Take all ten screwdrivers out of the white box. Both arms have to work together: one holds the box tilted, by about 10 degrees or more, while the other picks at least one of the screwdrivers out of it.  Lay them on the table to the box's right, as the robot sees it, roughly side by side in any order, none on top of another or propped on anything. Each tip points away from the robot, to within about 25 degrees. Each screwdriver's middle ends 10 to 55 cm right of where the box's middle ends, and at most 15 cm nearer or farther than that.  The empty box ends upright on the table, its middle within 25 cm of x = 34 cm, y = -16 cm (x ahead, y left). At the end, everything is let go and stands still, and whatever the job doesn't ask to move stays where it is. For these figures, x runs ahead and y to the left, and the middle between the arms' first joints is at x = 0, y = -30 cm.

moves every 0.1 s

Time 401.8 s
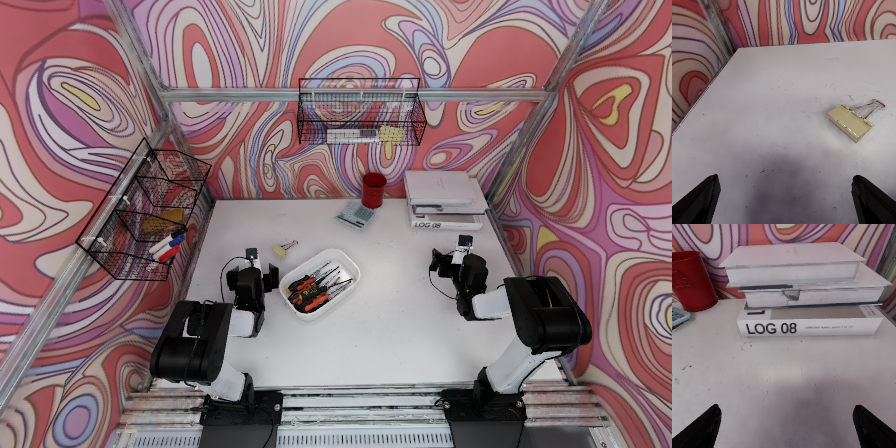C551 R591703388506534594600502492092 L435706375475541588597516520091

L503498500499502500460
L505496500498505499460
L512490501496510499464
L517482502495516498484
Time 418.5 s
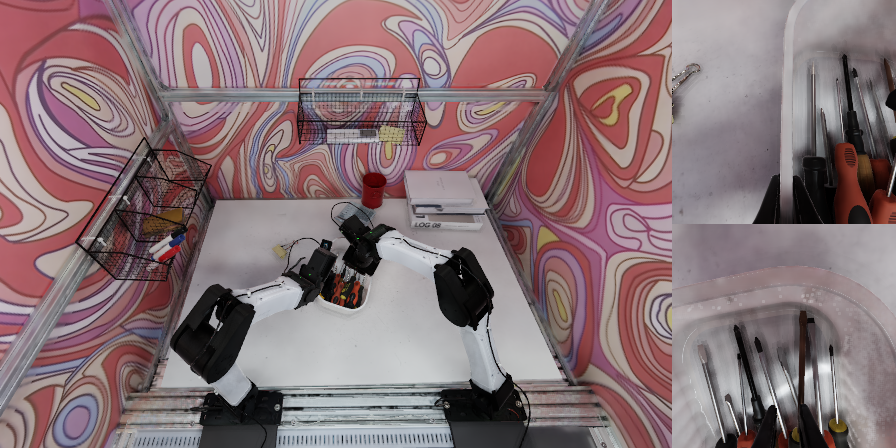C551 R515714378488596525587523456015 L488710370508576564596512474005

R502515495
R502515495
R503513494
R503511494
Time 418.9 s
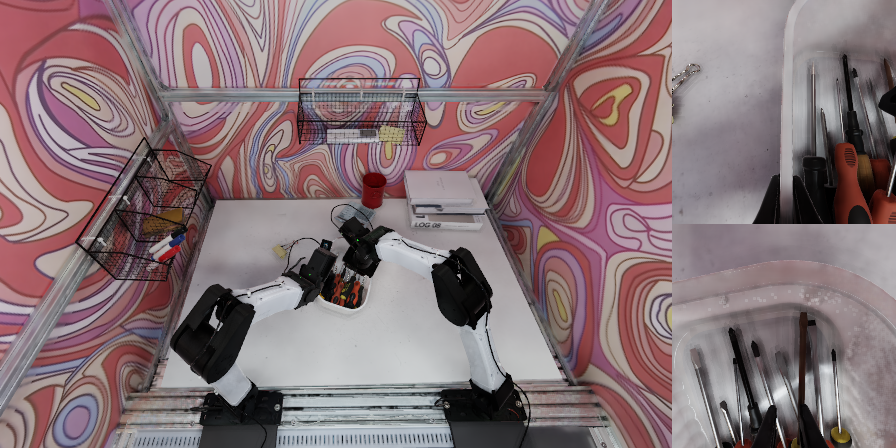C551 R515716378488596525587523456015 L488710370508576564596512474005

R503508494
R503508494
R503508494
R503508494
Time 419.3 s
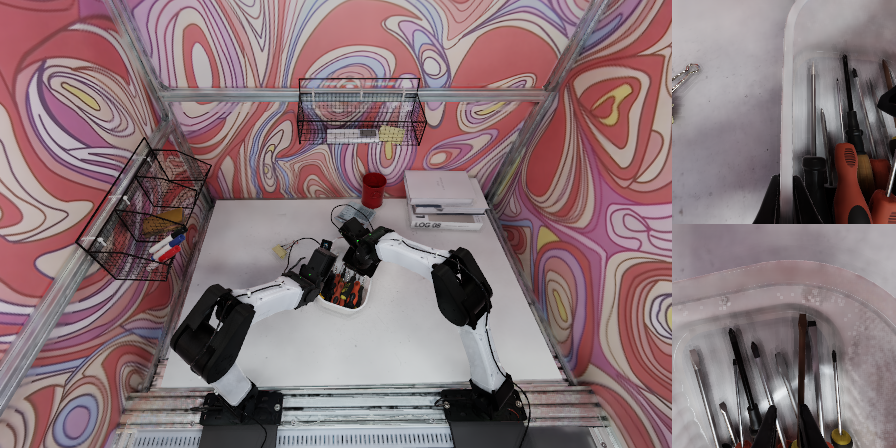C551 R515717378488596526587523456015 L488710370508576564596512474005

R503507494
R503506494
R503506493
R503505493497500499500
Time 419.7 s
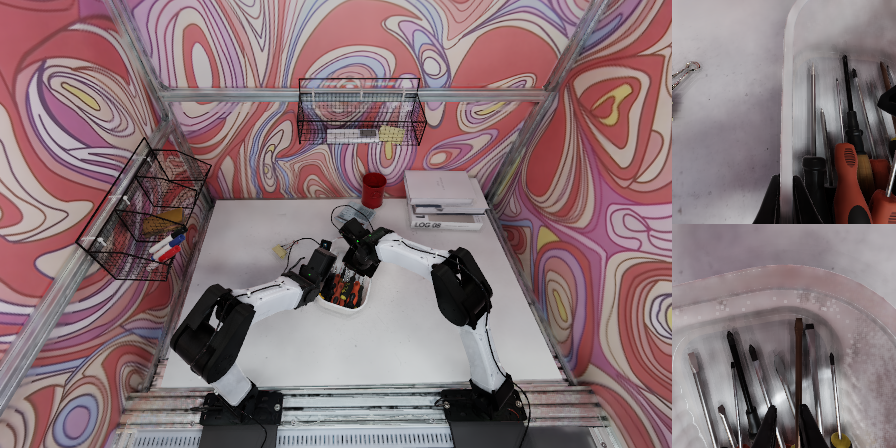C551 R515717379488596527587523456015 L488710369508577564596511475005

R503505493497500499500
R502504493497500498500
R502504493497500498500
R502504493497500499500
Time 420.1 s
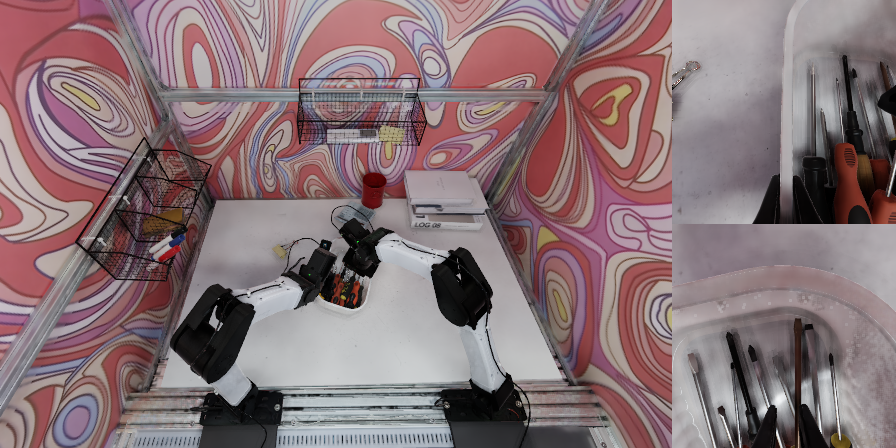C551 R516718378489596526587522455015 L488710369508577564596511475005

R502504494
R498499500
R497494506
R498494507
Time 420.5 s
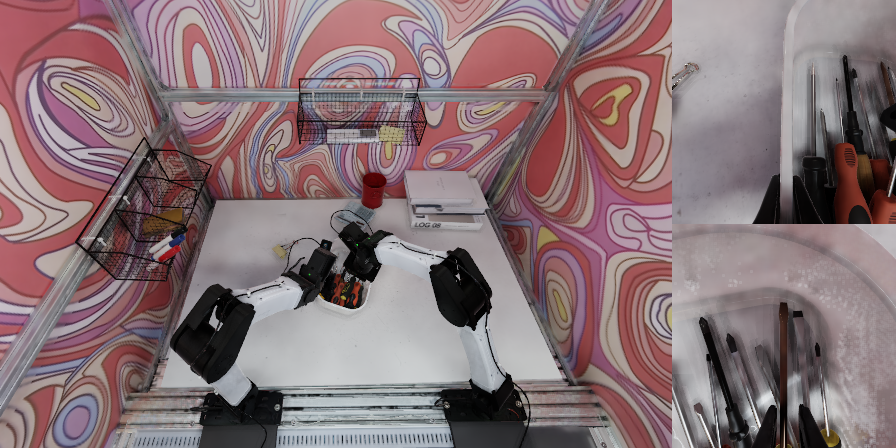C551 R516720375490597522587519455015 L488710369509577564596511474005

R497494507
R497494506502500501485
R496494506502500501485
R497494505
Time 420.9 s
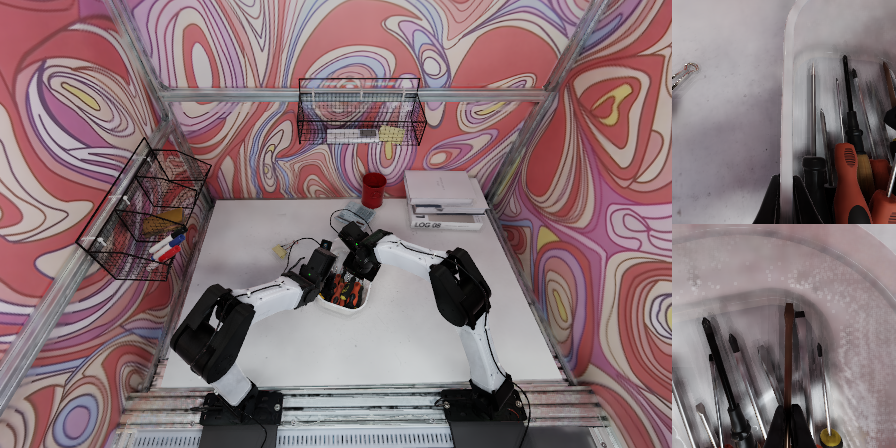C551 R516720375490597522587519455004 L488710369509577564596511474005

R497495505
R499492502
R502490500501500500496
R504480499
